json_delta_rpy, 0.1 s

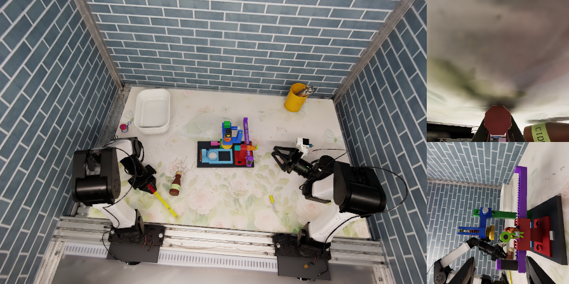R 328 -204 131, 55 84 -4, 9 -10 -99, 55. L 174 286 18, -30 -35 -89, 76 -65 0, 17. Camera -107 35 911, 51 2 -86, 7 -100 2

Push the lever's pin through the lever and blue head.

{"left": {"position": {"x": 4.6, "y": -2.4, "z": 16.7}, "rotation": {"roll": -0.9, "pitch": -2.4, "yaw": 0.9}, "grip": 0.03}}
